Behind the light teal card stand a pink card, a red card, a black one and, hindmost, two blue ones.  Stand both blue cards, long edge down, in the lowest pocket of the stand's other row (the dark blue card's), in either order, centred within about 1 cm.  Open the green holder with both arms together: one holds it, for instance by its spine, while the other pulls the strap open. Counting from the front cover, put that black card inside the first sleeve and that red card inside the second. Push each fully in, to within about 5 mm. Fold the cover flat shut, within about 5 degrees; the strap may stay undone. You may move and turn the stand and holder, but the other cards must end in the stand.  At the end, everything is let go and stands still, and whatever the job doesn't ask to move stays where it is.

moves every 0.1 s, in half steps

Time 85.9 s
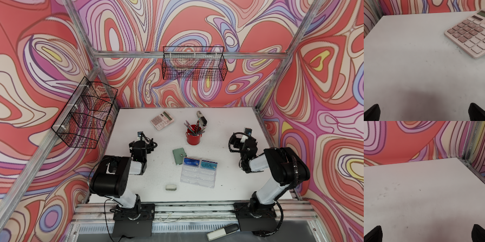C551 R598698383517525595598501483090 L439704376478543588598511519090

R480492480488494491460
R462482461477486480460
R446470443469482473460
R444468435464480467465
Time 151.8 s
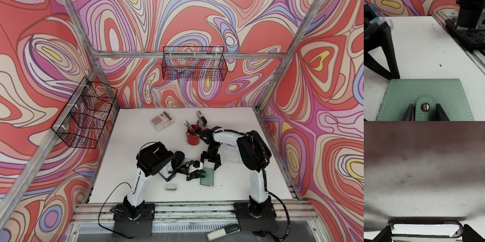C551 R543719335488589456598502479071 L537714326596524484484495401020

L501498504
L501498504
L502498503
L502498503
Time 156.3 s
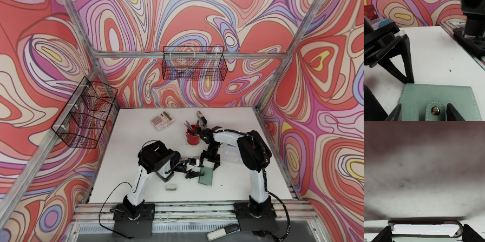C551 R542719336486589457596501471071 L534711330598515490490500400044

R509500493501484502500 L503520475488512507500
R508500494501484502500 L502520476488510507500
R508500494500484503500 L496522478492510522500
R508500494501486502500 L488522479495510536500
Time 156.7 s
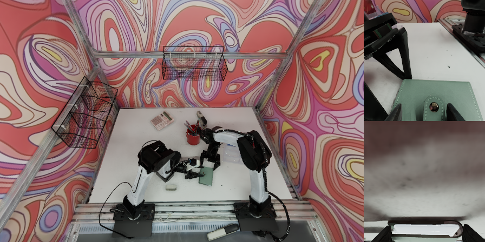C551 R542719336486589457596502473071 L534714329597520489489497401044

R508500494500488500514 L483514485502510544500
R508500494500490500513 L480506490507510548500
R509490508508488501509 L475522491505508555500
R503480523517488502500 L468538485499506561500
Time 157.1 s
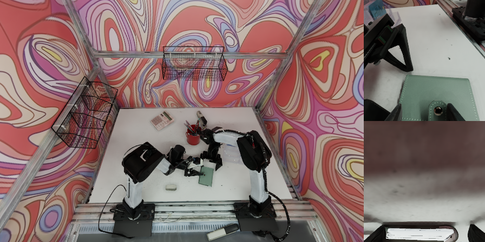C551 R544720336489590458597501477083 L533711330591539488486502401044

R500478523515492503500 L470538478497504548500
R499472528521490507500 L472532476497504548500
R498468530523486510500 L473526478498504550500
R494466528523474517500 L479514486503504553500
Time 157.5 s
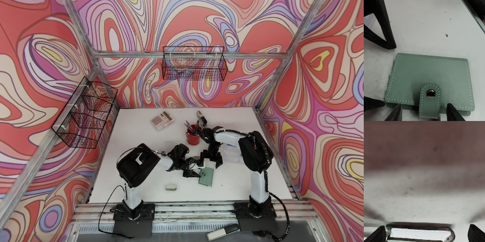C551 R544719340491593465599503483083 L531716329580559486484499401044

R494468522520466522500 L481504489506502554500
R492472516517458525500 L477506487506500556500
R493476513515454526500 L473512485504500558500
R490476510516452528494 L472510486504498560500
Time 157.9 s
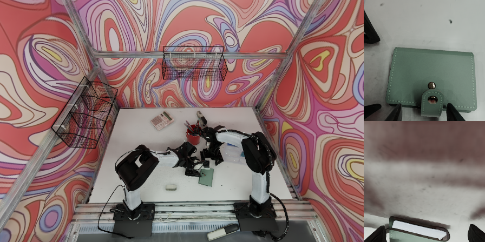C551 R544718341489595469599513503082 L531716329564576489483500401044

R489476509516450531494 L470508488504498560500
R488474507513450533489 L470510488500498546500
R485474507511450534489 L466518486496498534500
R482476506509450534489 L464524483493498523500
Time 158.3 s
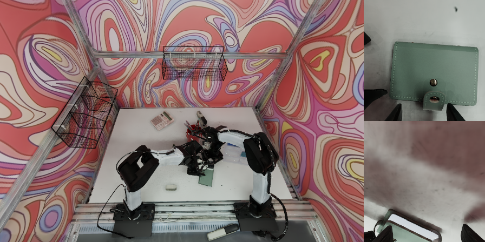C551 R545718342486595471594522527067 L530715330550587493483501401044

R481476502507450535489 L472518484492500516500
R478476502505450536489 L482510486496500511500
R478476502505450536489 L487508487495500509500
R480476500505448536489 L490506490495500506500
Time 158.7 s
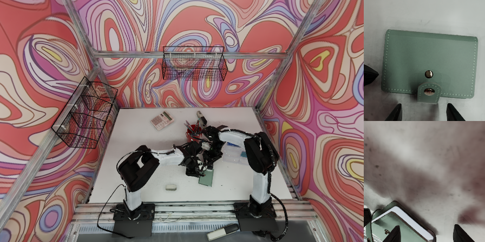C551 R544717342482593469581532549051 L528717329545589492484499401044

R480478500504448538489 L495502491
R480478500503448536489 L499500496
R479480499501450534489 L503498498
R478482497501450534489 L504498499
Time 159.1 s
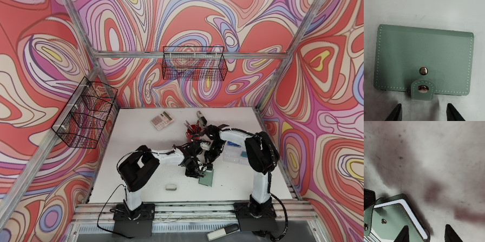C551 R544716343478592468565538566036 L527717328544589490484497401044

R479488493499450534489 L504496502
R482488494497450532489 L504496502
R482488494497450532489 L504498502
R482486494497450532489
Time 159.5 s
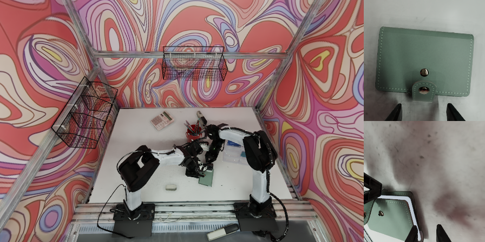C551 R543716343475590464539543581018 L527717328544589491483498401044

R483486491496448534489
R483486491496450534491
R484484489496450534494
R486484488495464526495
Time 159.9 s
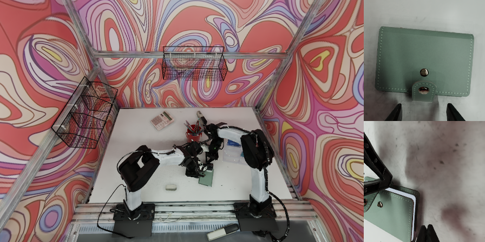C551 R542716343474588460512544589002 L527717328544589490483498401044

R487484490492478519500
R489486489490490513500
R488486491490496510500
R488486491489500509500
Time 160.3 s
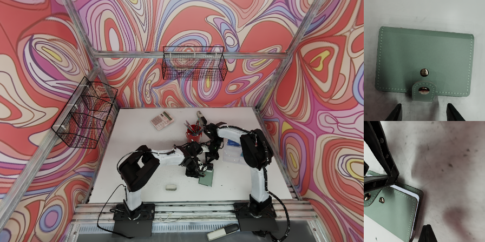C551 R542716343474587458504544590000 L527717328544589490483498401044

R488486491491502507500
R489488493492502506500
R495492494494502505500
R498496497
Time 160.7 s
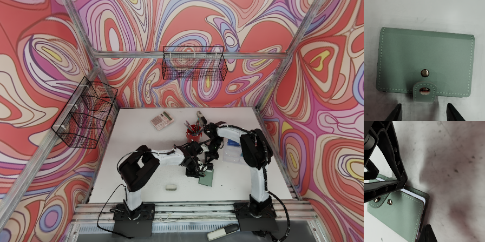C551 R541714342471585455503548588000 L528717328544589491483498401044

hold
hold
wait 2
L500504500500504500500
L500510503501510502500
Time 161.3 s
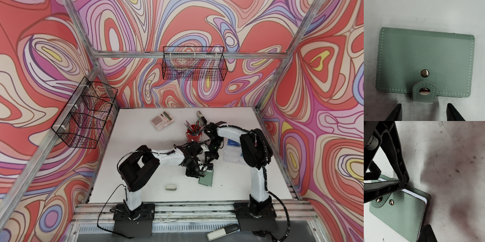C551 R541714341471584454503549587000 L528717328544589490483498401044

L502514506500514503500
L505512509502518503500
L509506505501514502500
L509504498501512502500
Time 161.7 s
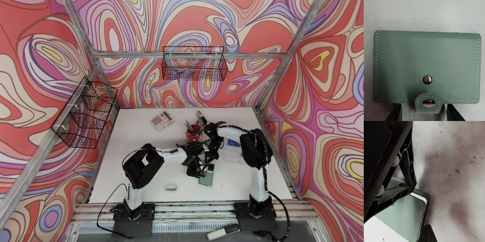C551 R541714341471584454503549587000 L529720329542590488478497403044

L505502496501508502500
hold
hold
hold
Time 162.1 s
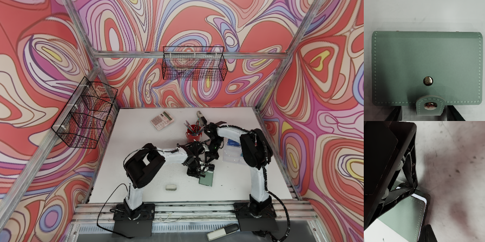C551 R541714341471584454503549587000 L529720329542590488477497403044

hold
L499498498500504500494
L499498498500502500494
L499500498500500500489
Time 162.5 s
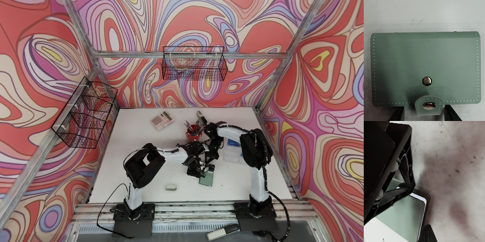C551 R541714341471584454503549587000 L530720328542590487475498403037

L499500498500500500489
L499500498500500500489
L499500498500500500489
L499500498500500500489
